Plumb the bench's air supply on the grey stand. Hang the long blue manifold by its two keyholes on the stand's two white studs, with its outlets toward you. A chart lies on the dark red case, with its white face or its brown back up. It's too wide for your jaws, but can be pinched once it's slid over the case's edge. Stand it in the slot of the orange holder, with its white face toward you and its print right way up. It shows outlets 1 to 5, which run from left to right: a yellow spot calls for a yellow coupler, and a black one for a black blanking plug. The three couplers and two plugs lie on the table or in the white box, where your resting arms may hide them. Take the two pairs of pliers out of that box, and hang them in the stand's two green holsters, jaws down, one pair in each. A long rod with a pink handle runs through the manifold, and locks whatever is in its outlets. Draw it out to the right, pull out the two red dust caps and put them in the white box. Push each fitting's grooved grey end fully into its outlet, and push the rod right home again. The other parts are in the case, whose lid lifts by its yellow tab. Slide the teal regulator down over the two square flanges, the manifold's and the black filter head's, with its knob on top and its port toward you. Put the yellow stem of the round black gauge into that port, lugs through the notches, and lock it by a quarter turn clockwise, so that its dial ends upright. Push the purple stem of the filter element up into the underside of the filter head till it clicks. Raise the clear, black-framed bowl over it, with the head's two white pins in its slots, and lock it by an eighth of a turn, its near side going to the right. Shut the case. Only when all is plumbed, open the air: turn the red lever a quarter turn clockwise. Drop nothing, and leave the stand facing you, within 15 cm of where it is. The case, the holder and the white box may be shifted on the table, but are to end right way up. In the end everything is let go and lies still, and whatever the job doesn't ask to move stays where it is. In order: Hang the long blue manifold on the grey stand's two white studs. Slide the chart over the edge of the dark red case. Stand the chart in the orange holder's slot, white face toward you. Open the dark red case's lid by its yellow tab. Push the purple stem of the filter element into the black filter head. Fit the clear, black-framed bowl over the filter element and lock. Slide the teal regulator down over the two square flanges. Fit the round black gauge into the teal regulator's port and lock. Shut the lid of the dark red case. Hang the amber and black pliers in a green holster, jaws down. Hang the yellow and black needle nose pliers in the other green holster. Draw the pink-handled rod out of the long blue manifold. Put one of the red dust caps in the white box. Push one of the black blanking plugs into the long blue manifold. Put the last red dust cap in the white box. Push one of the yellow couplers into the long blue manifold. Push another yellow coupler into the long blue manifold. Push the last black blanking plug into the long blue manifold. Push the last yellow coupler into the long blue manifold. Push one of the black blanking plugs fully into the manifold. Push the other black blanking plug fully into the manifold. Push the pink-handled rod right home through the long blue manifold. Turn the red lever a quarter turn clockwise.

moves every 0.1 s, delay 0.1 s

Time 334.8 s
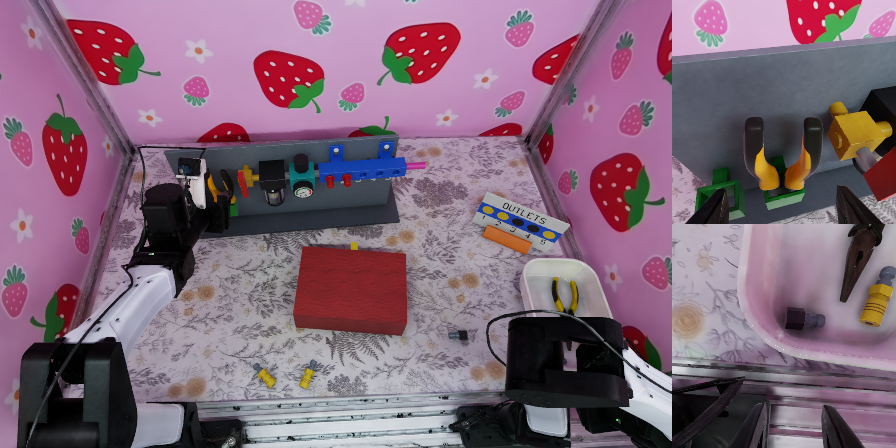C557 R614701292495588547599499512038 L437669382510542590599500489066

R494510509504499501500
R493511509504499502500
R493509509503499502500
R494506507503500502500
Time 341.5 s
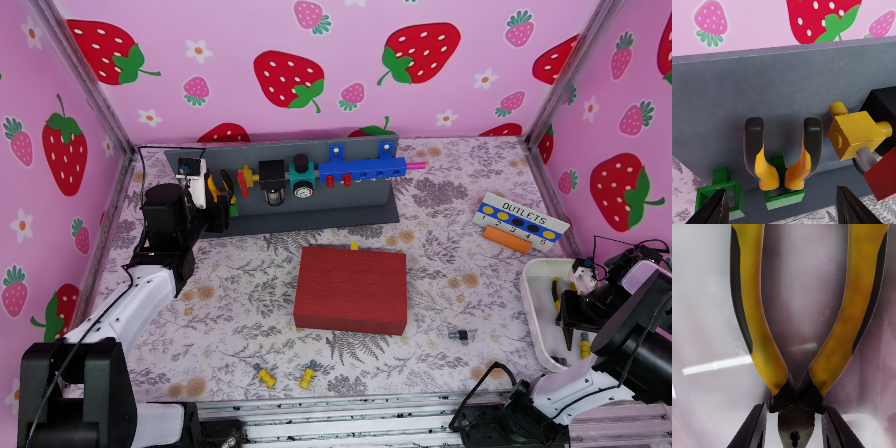C557 R627716329499600506598502482032 L437669382510542590599500489066

R500500500499499500469
R500500500499500500469
R500500500499500500469
hold
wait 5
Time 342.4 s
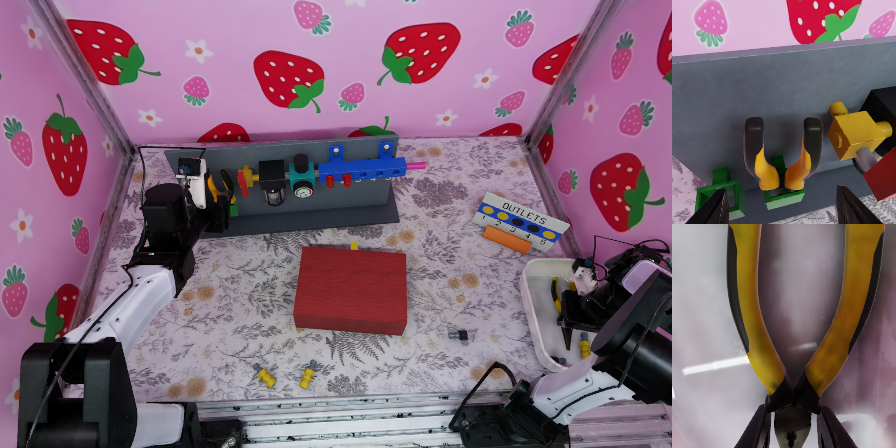C557 R627716329498600506598503482032 L437669382510542590599500489066

hold
R501495499 L505499495502503500500
R501491499 L510496491504507500500
R502478500 L525491479509516500500
R502466501 L538484467515525500500
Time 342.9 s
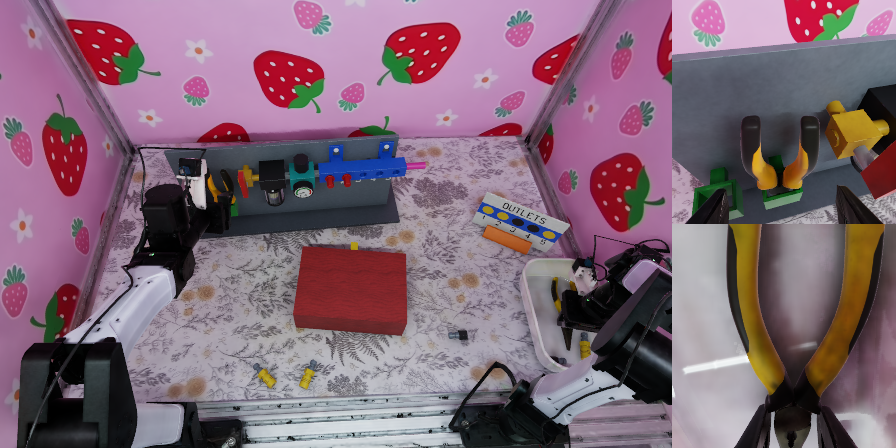C557 R627715329498600504598503482032 L439670380513541590599499486066

R500454505503498499490 L550475459520533499500
R496446506504496499490 L557468457524538499500
R484445517508487501490 L561466457526540499500
R472448528511479503490 L563468456526542499500
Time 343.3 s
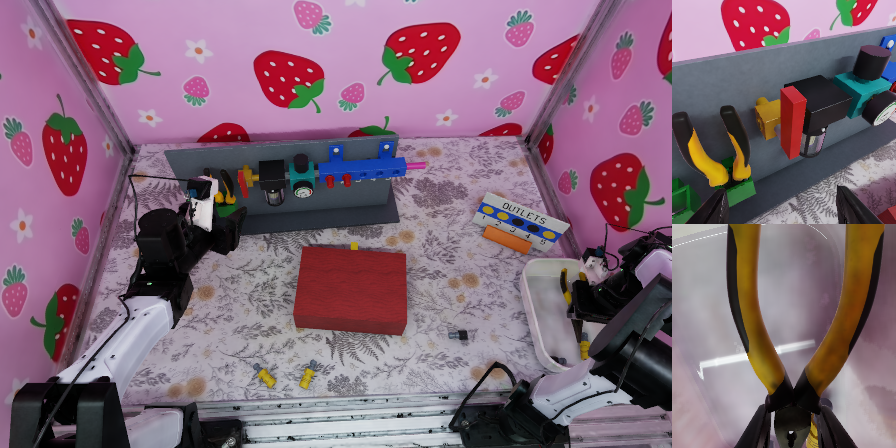C557 R628703331499600506599502484032 L452664369541525588590502457066

R459454539515470506490 L563468457526543499508
R451457543518466508490 L562468457527543498508
R448457543521464508490 L561468459527542498515
R446455543523463508490 L559473460526542499511
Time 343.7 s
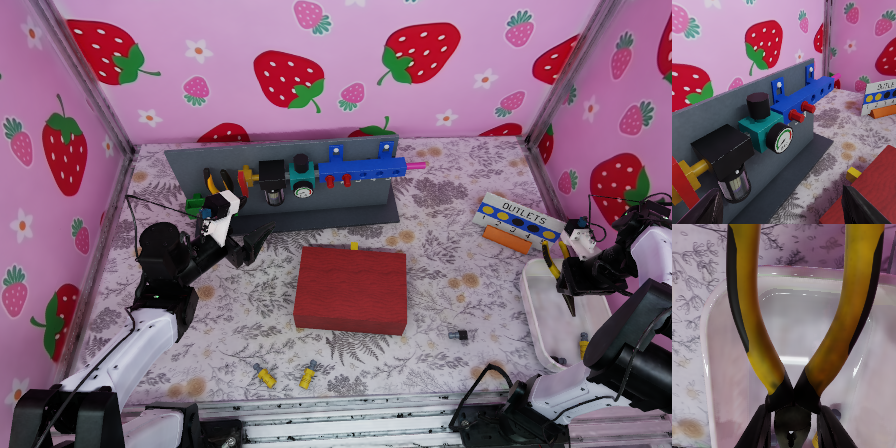C557 R617693344490598516598508516032 L470655359573505568567513427078

R442454541524462508490 L557474463526541499510
R440452539525462509490 L554470466527541498500
R436452534525461509490 L556462470527538497500
R434451530526461510490 L557460471525536497500
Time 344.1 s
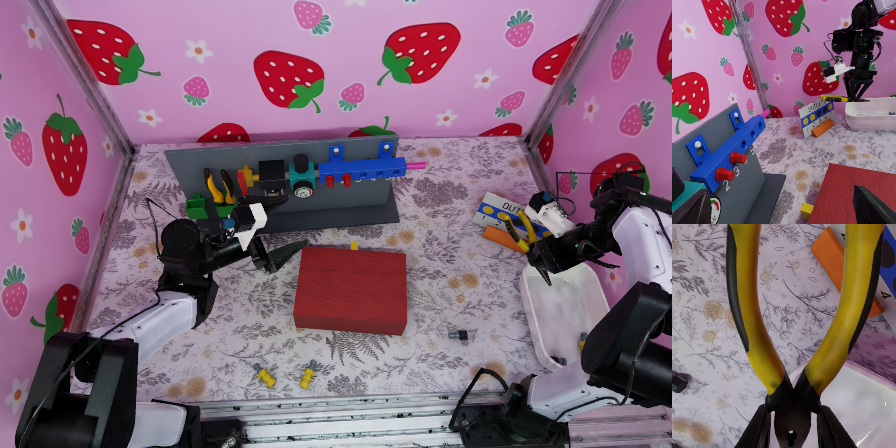C557 R600683355475593526585508552032 L487650353594492534535529411087

R432452525526461511490 L558461474519525498500
R430452521526461512490 L558466479512515499500
R428453515527461513490 L550478487505507499500
R426453511527461514490 L542489498
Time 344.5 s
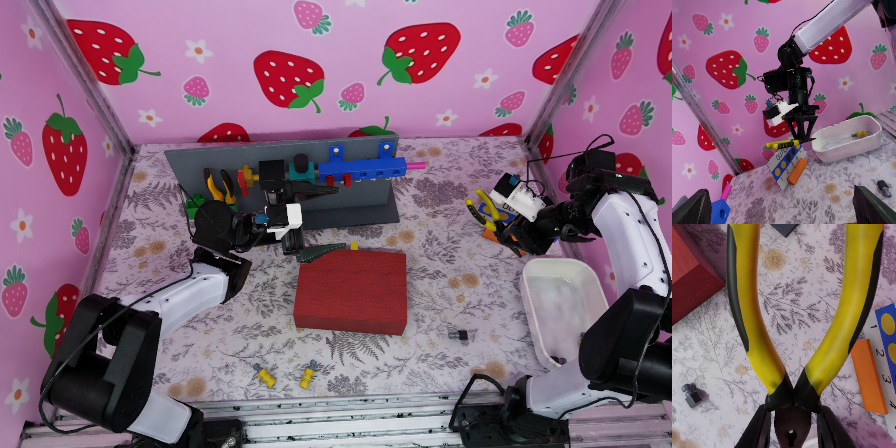C557 R581674362457585530558501581032 L507637344599485506512546412087

R425454505527461515490 L528499507497497501500
R426452503529461516490 L519506511496495502500
R426451498529461517490 L510508510496495502500
R427451493530462518490 L505507508497496502500
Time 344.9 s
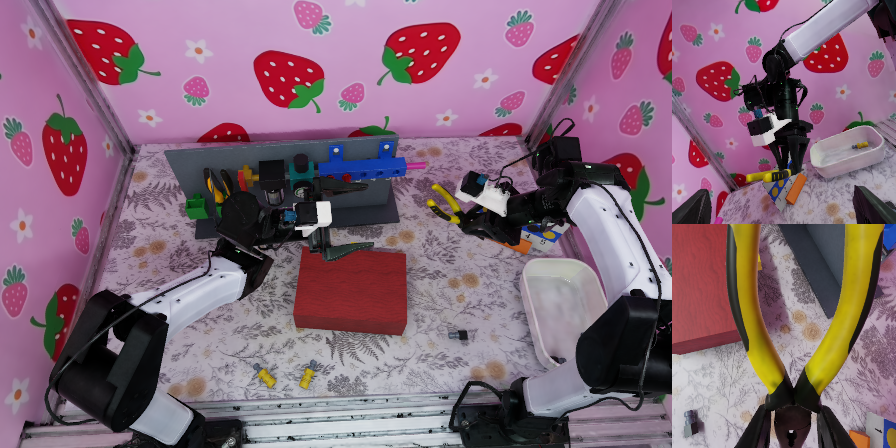C557 R559666362438574524524488596032 L514636345599486507513545412087

R430452488529463519490 L504505505498498501500
R434453484528464520490 L503504504
R448457486524471518490 L502504503
R460461489520478516490 L502504503
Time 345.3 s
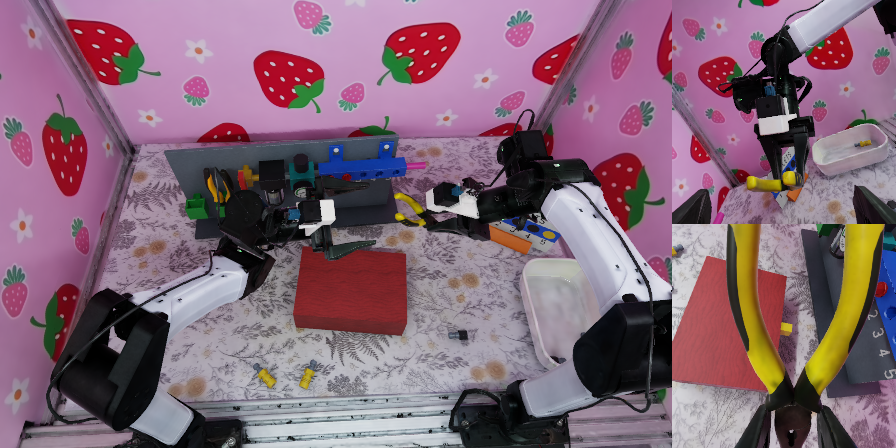C557 R540658357422562513492470595032 L515636346599486508514545412087

R476469494514486513490 L502503502
R485474497511491510490 L502503501
R490477499508494509490
R491478498507496508490
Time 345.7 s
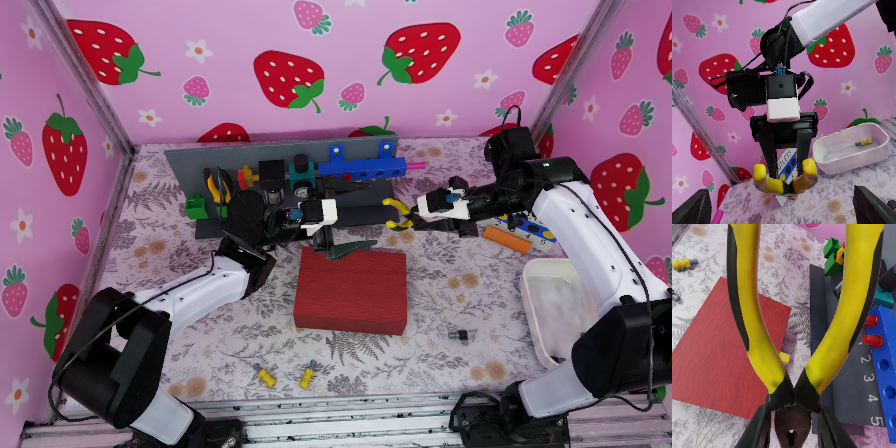C557 R536656357419558510485463592032 L515637346599486509514544411087

R491479498506496508490
R492479498506496508490
R493481497505497507490
R494484497504497506490
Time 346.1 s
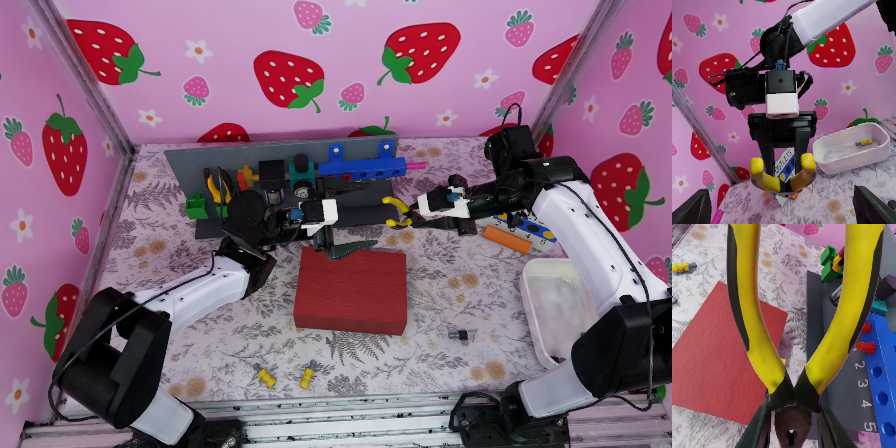C557 R535654357416554510485460590032 L515637346599486509514544411087

R496489497503498504490
R498492497
R500495498
R501497498
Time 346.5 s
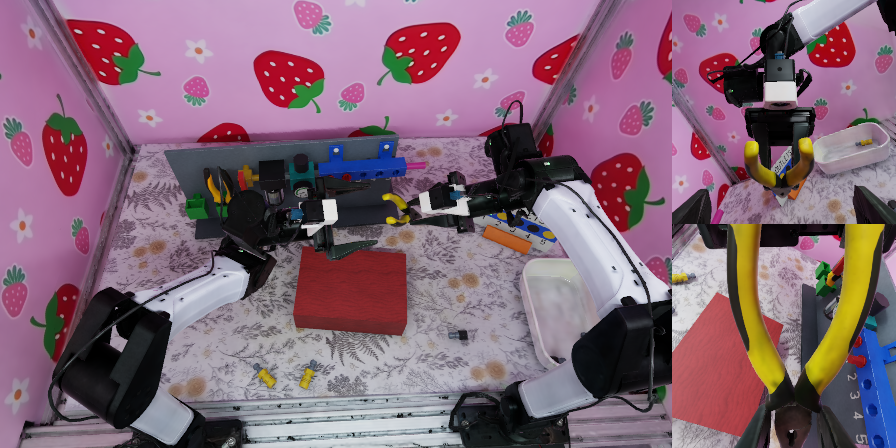C557 R534651356414550510485457589032 L515637346599487509514544411087

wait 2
R501502501
R501502500
R501502500
R501502501
R501502500
R501502500
R501502500
R501502500
R501502500 L502499500
R501502500 L505499501
R501502500 L512498502499499499500
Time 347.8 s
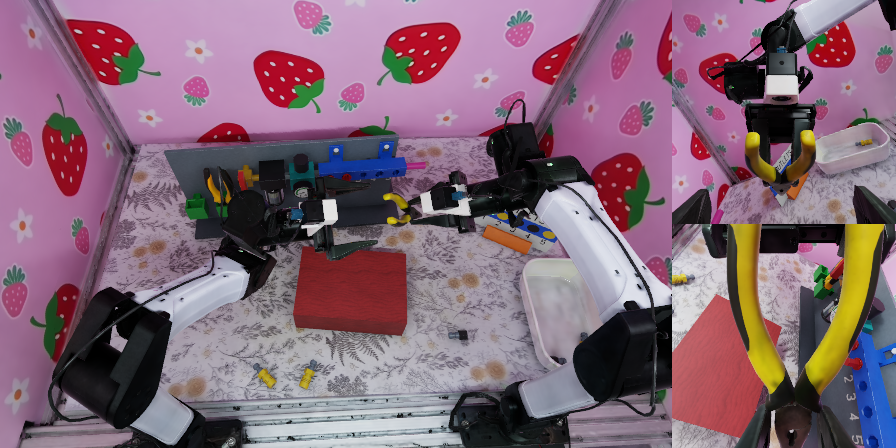C557 R534650356414550510485456589032 L516637346599487509514544411087

R501502500 L517496503
R501502500 L520495504499497498500
R501502500 L519494505499497498500
L515495507499496498500
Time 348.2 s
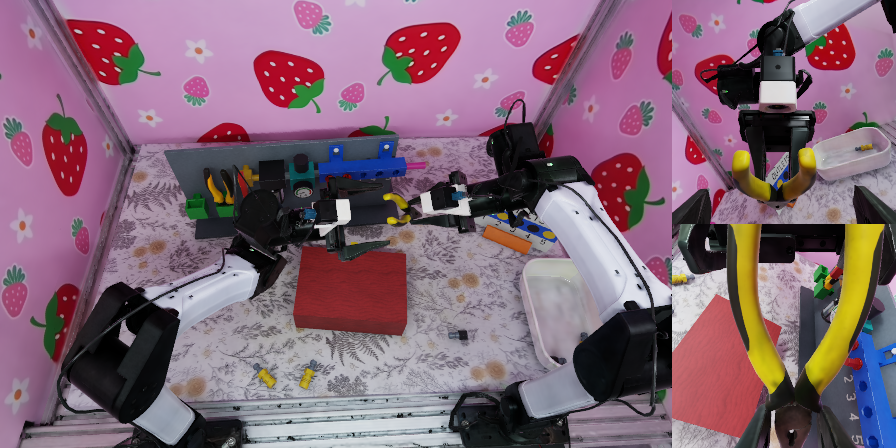C557 R534650356414550510485456589032 L522636346599485508514543411087

L512496507499496498500
R500502500 L510497506499497499500
L509497505
L509496505500498499500
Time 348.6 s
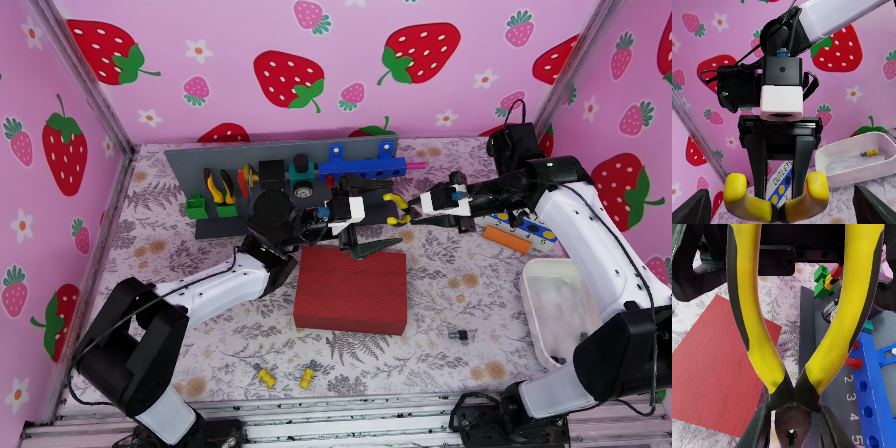C557 R534650356414550510485456589032 L526636347598485510516542411087

L507497504
L507497504
L507497503500498499500
L505497503
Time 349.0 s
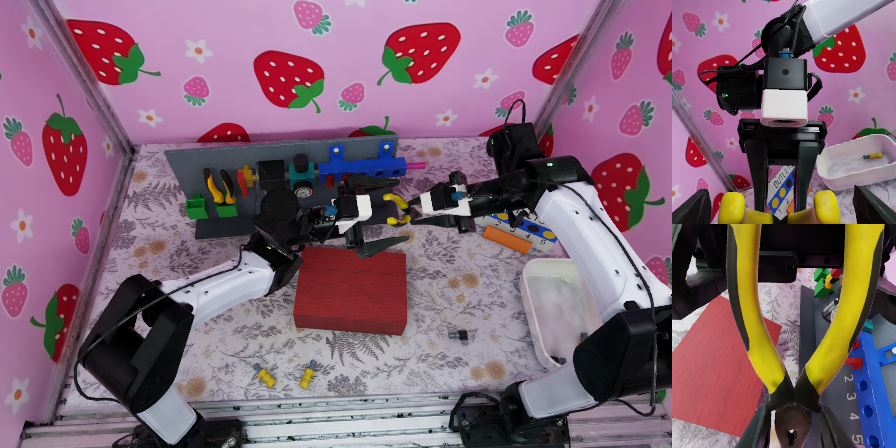C557 R534650356414550510485456589032 L528635348598484511517542411087

L503498503
L501498503
L500497503
L500497502
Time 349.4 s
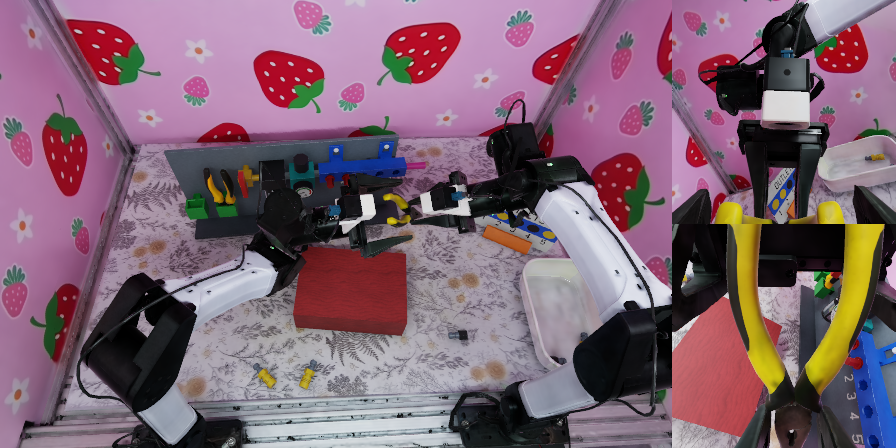C557 R534651356414550510485456589032 L529635348598484512518541411087

L500497502
L500498501
hold
hold
hold
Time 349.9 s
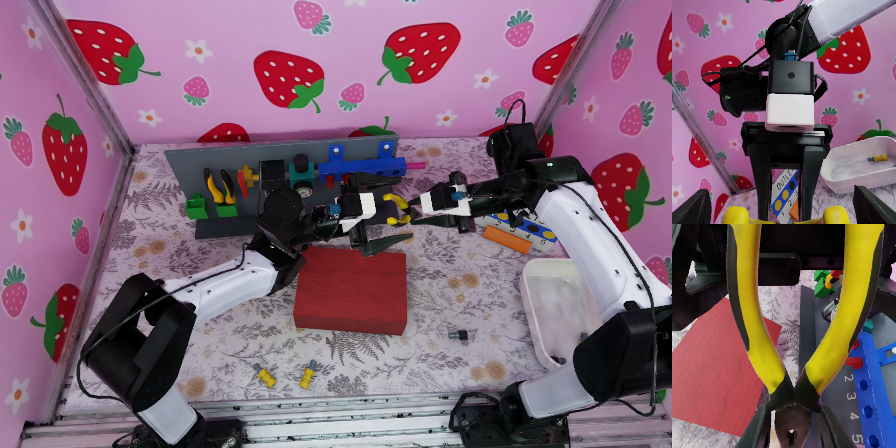C557 R534651356414550510485456589032 L529635348598483512518542411087

hold
L500500500500500500460
L500500500500500500460
L500500500500500500460
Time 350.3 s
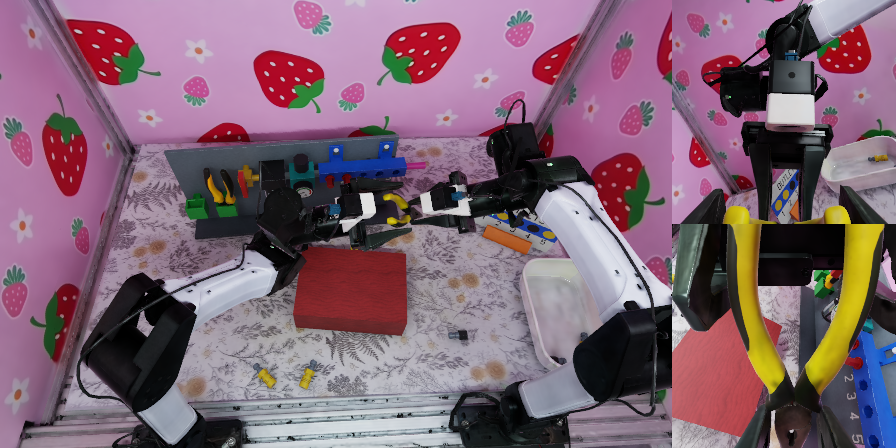C557 R534650356414550510485456589032 L529635348598484512518542411056

L500499501500499500460
L500499501500499500460
L500499501500499500460
hold
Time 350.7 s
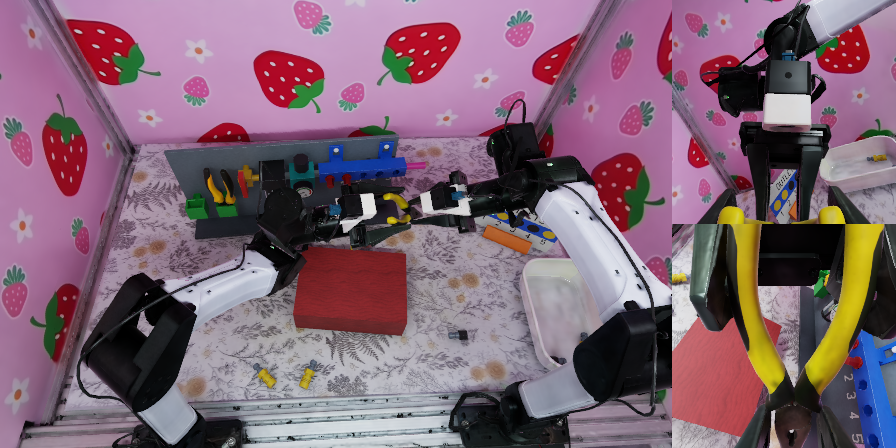C557 R534650356414550511485456589032 L529635348598484512518542411056

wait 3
R500501500499500500514
R500501500499500500507
R500501500499500500506
L499496498
L499494496503502498490
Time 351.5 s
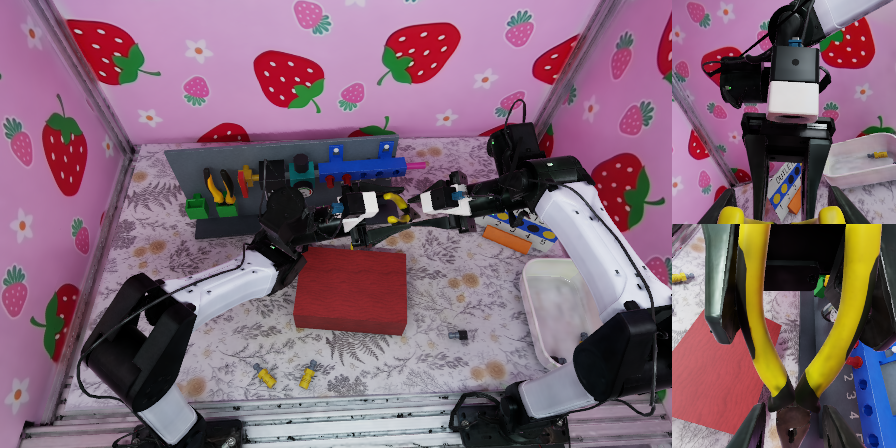C557 R534651356414550510485457589038 L529637349598486515519539410056

L499494496503502498490
L499494496503502498490
L499494496503502498490
L499495496502502498490
L499497497
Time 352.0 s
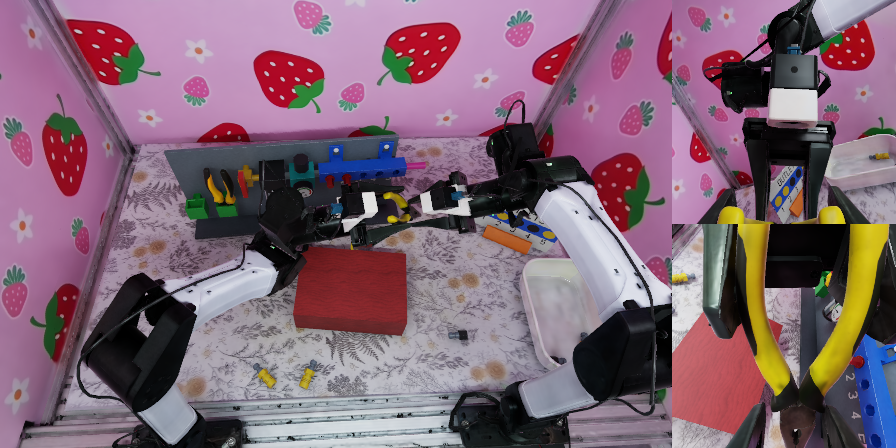C557 R534651356414551510485457589038 L529636349598484514519541411056

L499499498
hold
L500502501
L500503501
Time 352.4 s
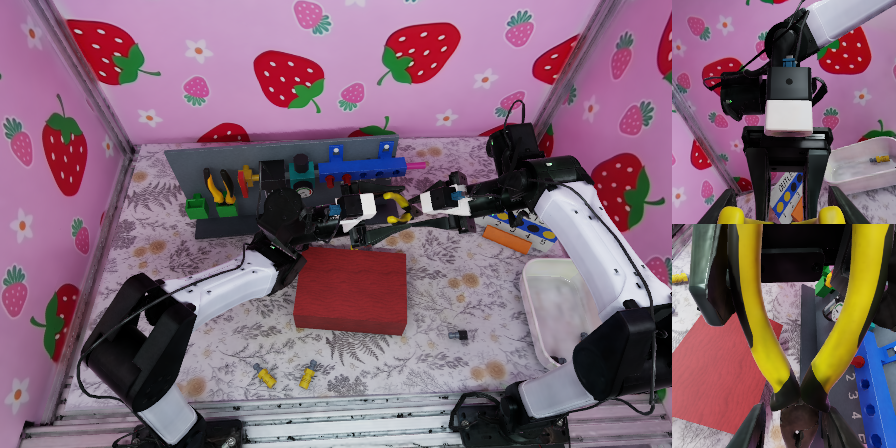C557 R534651356414551510485457589038 L529634348598483512519543412056

L500503501
L500503501
L500503501
L501503501
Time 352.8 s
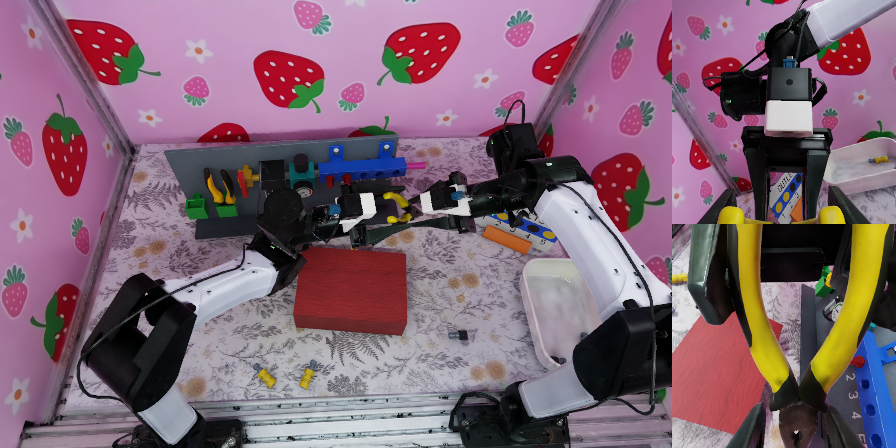C557 R534651356414551510485457589038 L529635348598483512519542411056

L501503500
L500503501
L500502501
hold
R505497500
R509494499
R520488497
R529483495501501499500
R537483492497508499500
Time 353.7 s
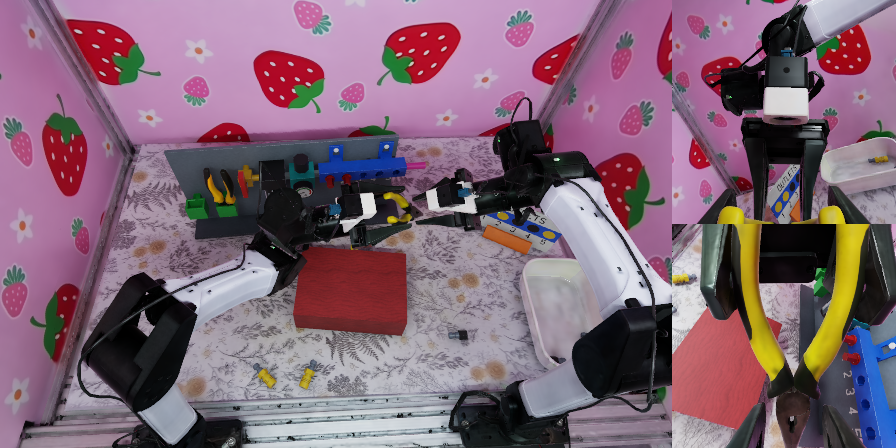C557 R539647357414550512487456589038 L529635348598483512519542411056

R540487487492515499500
R536495484487525499500
R531498482485533499500
R527505484482538498500
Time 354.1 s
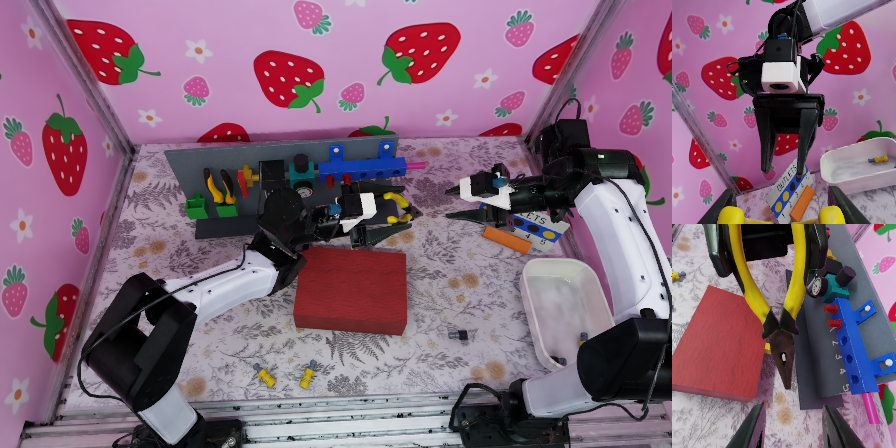C557 R551644354418552525506465594038 L529635348598483512519542411056

R527508493481542497500
R529511500481545496500
R533513503480547496500
R534513503481549496500
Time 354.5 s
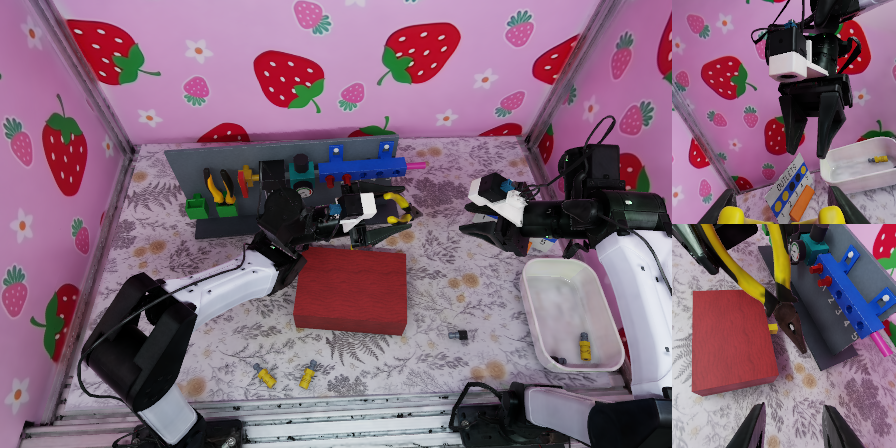C557 R557646349432560542541483590038 L529635348598483512518542411056

R536512503482550496500
R536512501482550496500
R537512501482550495500
R539512499482550495500
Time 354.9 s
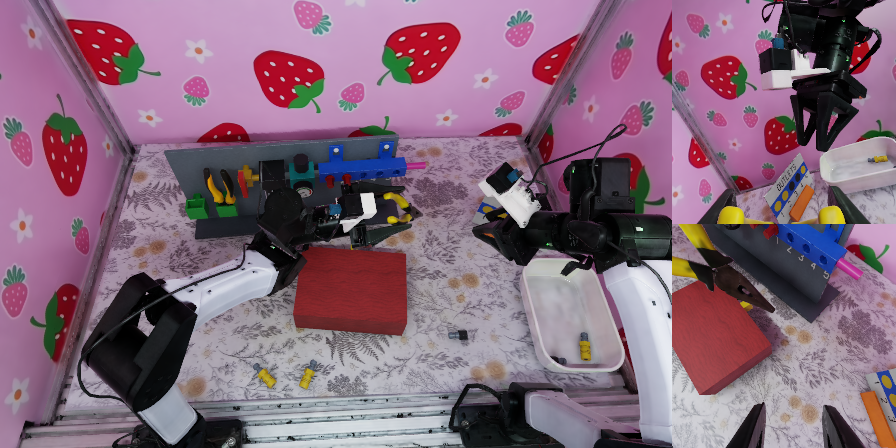C557 R565649349456572554575497566038 L529635348598483512518542411056

R541510496482551495500
R550508493485549494500
R557510491486547494500
R553511490489536494500
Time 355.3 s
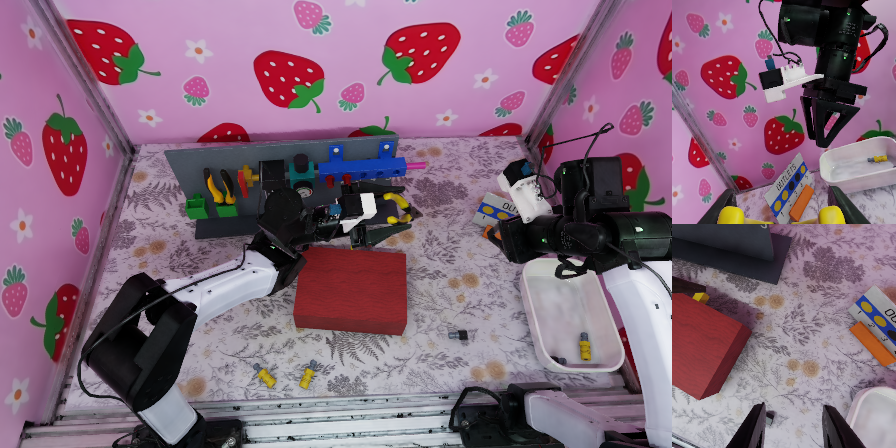C557 R575652346481583552596504529038 L529635348598483512518541411056

R546508491493527495500
R529502495498515495500 L493496500498496500490
R517499498500508496500 L486493500496493500490
R510498500502504496500 L468483500492484500490
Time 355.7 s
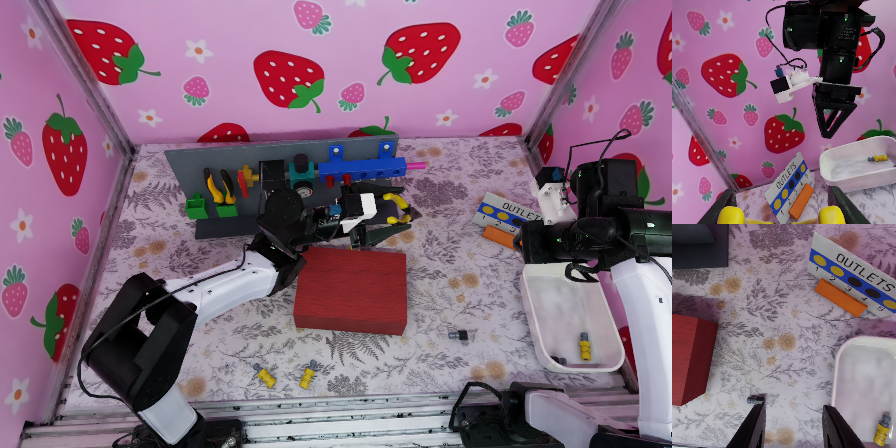C557 R585655344493588548600504509038 L529638349598486515520539410056

R509497501502504496500 L453466497490477499490
R508497502503503496500 L459461497494481497490
R508497502503503496500 L473469501498487497490
R507497502503503496500 L489490506498493499490
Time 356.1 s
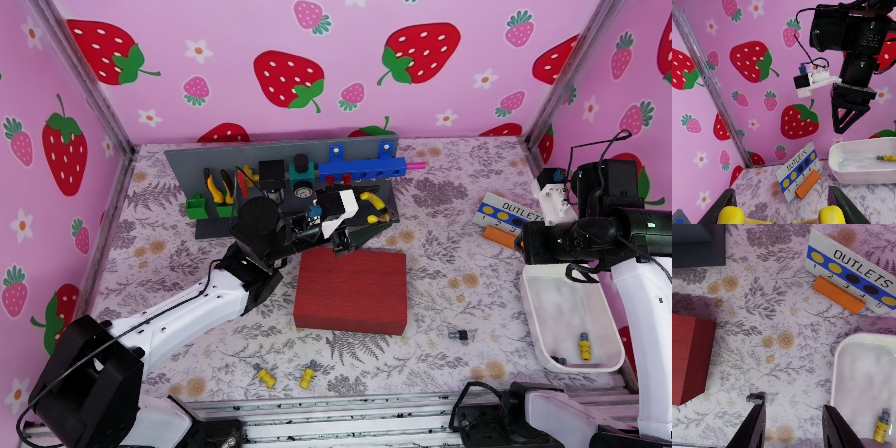C557 R585655344494588547600503508038 L518627346593484532536534413056

R505496502503502497500 L497506508496496501490
R503497502503501498500 L498503505497498501490
R501498503 L498499503
R500499502 L498497501
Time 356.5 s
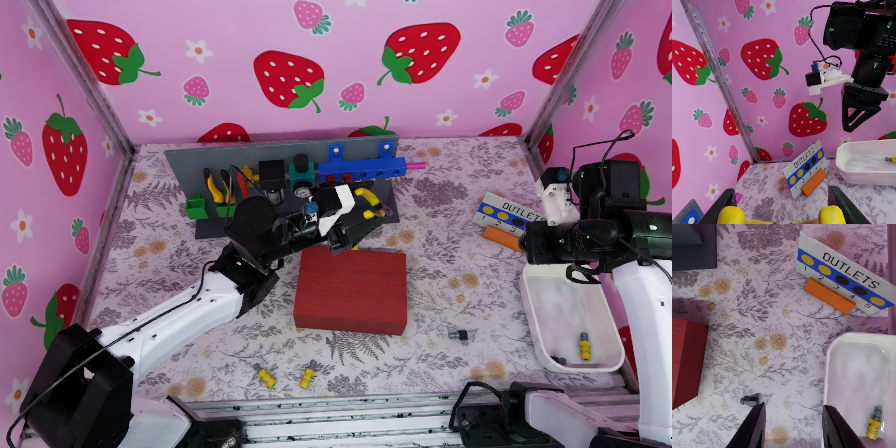C557 R587654344497587550600500506038 L518630348593488536538531413056

L498495501
L499494500
R499502500 L499494499
R499502500 L500494498
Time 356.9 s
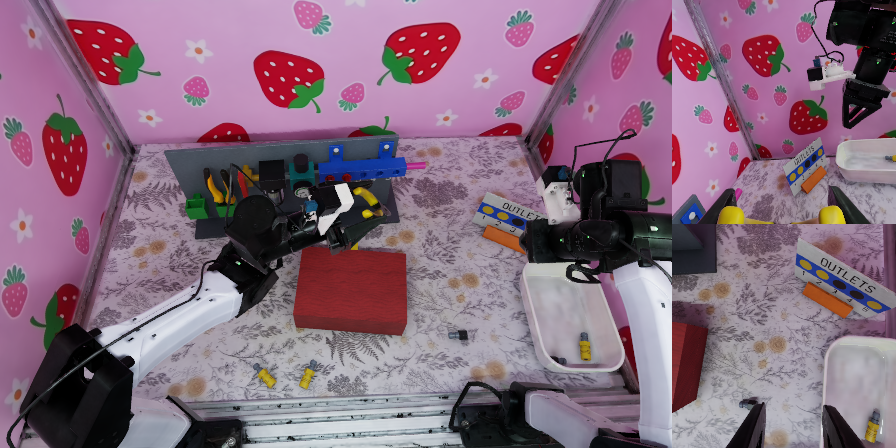C557 R587654344497586550600500506038 L517630348592488536538530413056

L500494498
L500494498
L500495499
L478490503496489499490
L456486508490478499490
L436487514484468499490
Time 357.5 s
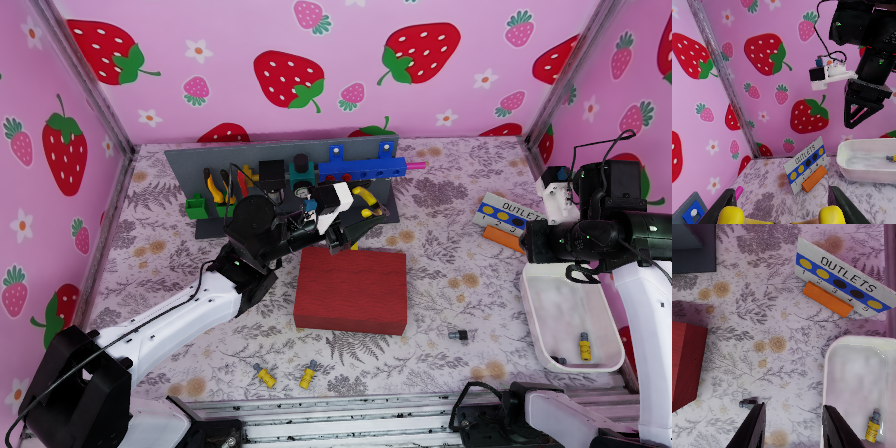C557 R587654344497586550600500506038 L513628349590489543544528415056

L427494519481464500490
L430512526476463502490
L434529532472463503490
L438533533471465503490
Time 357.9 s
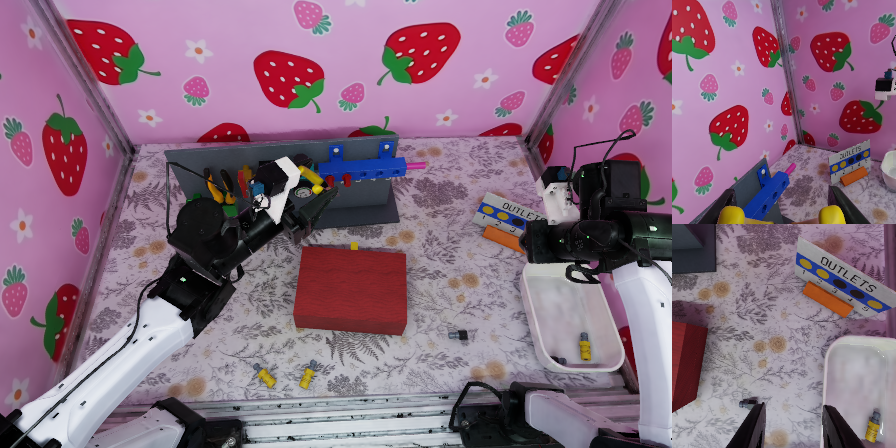C557 R587654344497586550600500506038 L491621354568495573572515433056

L439524529475467502490
L440514524479468501490
L441509520482470501490
L443509518483471501490
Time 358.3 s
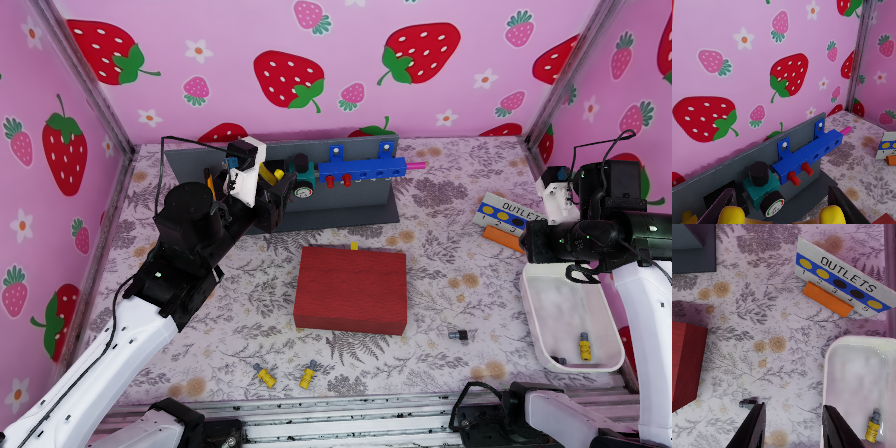C557 R587654344497586550600500506038 L473626363541514590591504458056

L445512519483472501490
L448517521483474501490
L449521522483476501490
L449523522484478501490
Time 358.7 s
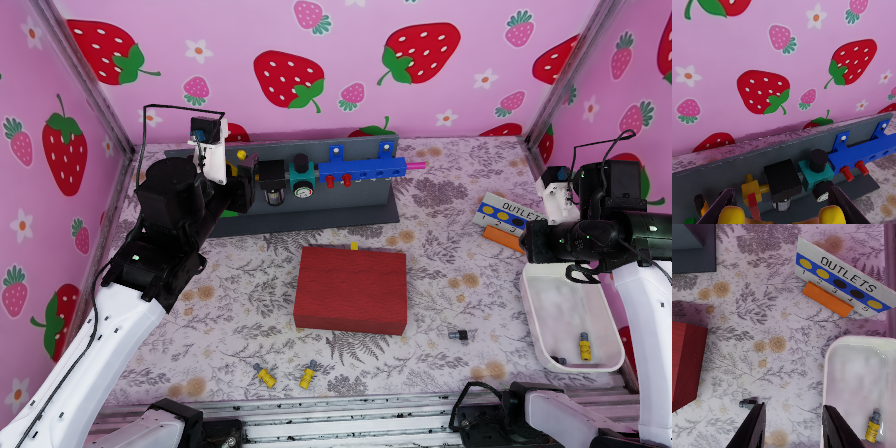C557 R587654344497586550600500506038 L456627370515527595599500484056

L450521521486480501490
L451520522489483500490
L453520524491486500490
L454523528493490500490
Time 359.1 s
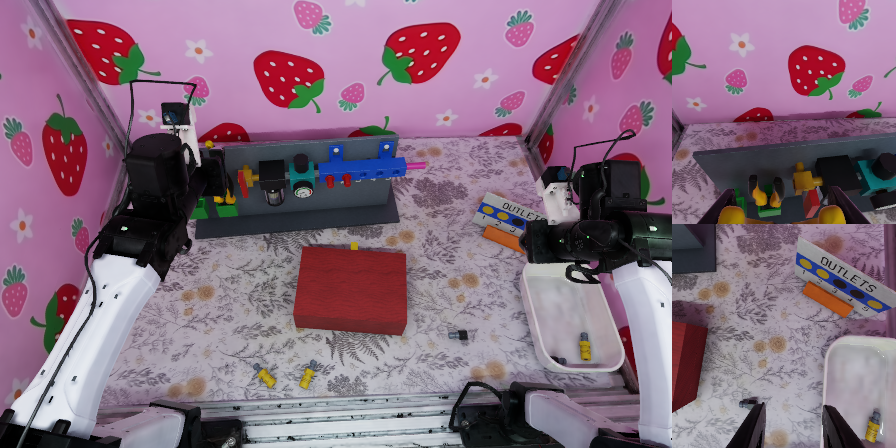C557 R587654344497586550600500506038 L439633377496538592600500505056

L457525532495494501490
L462528534
L468526536
L481523529503505501490
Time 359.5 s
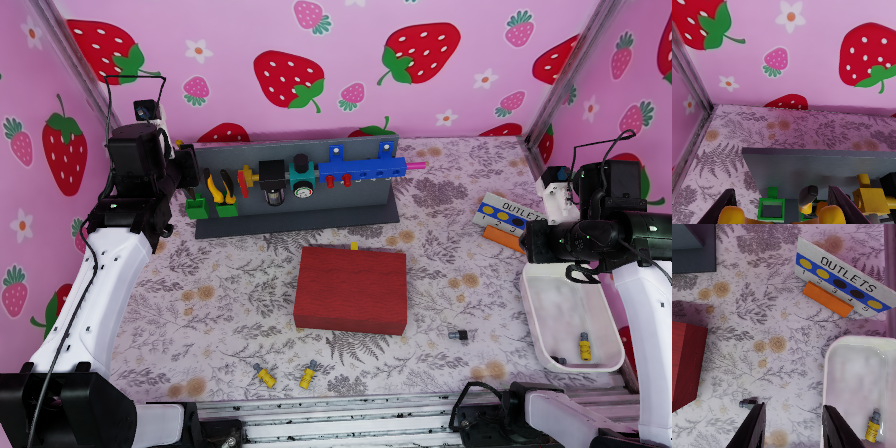C557 R587654344497586550600500506038 L423644386486546588599500516056

L492523521504506501490
L502519512504506501490
L506518508503505501490
L505512506502504501490
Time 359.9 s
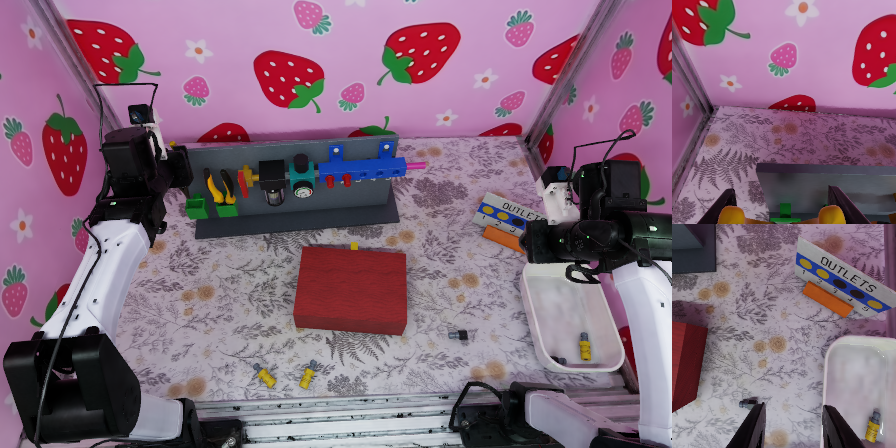C557 R587654344497587550600500506038 L420649390488544589599499513056

L504508505502503501490
L504506504501503502490
L503508503500503502490
L503509502499503501490
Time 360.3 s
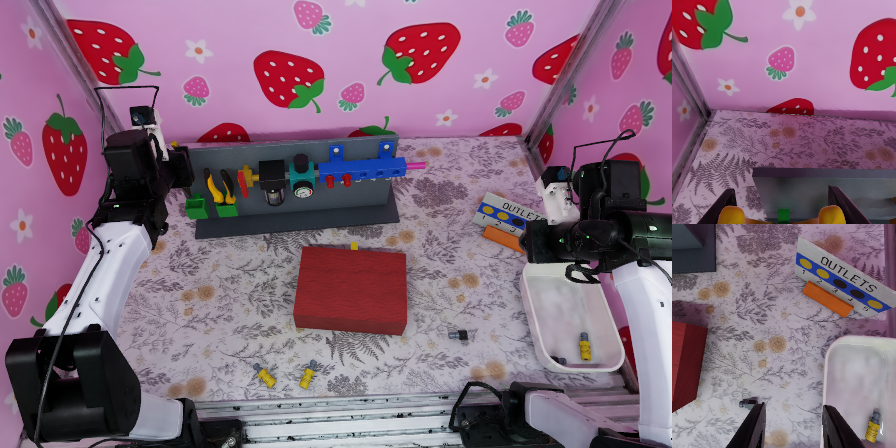C557 R587654344497587550600500506038 L420649391488542590599500513056

L503510502499503501490
L503509502
L502507501
L501503501
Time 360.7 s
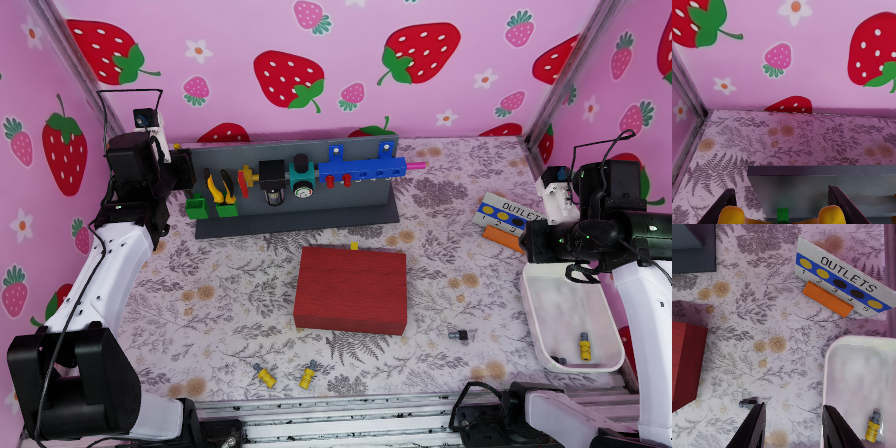C557 R587654344497587550600500506038 L421652392490543590599500511056

hold
hold
hold
hold
